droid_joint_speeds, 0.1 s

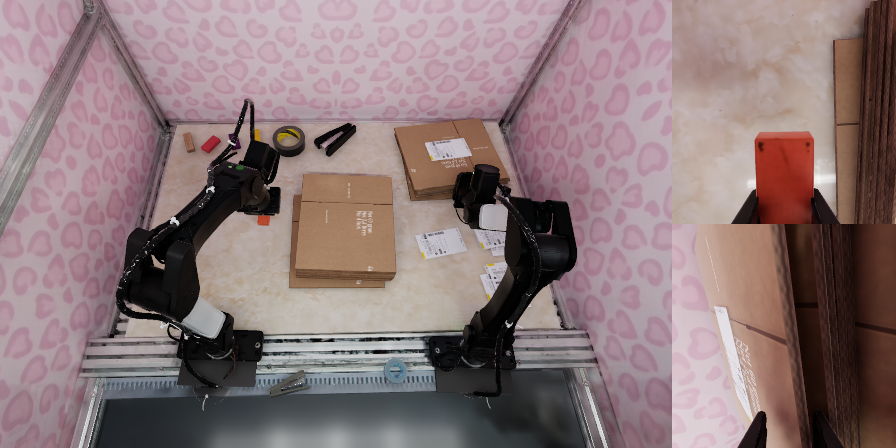R joints -4 108 48 27 0 90, 482 -332 53, 83 -4 -56, -56 3 -83, 28. L joints -17 88 67 -50 -5 -15, 327 221 122, 32 0 -95, -1 -100 -1, 29. Camera -158 34 941, 48 0 -88, 3 -100 1

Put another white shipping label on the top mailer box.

[0.06, -0.45, -0.06, -1.09, 0.11, -0.02, 0.66, 0.00, 0.00, 0.00, 0.00, 0.00, 0.00, 0.87]
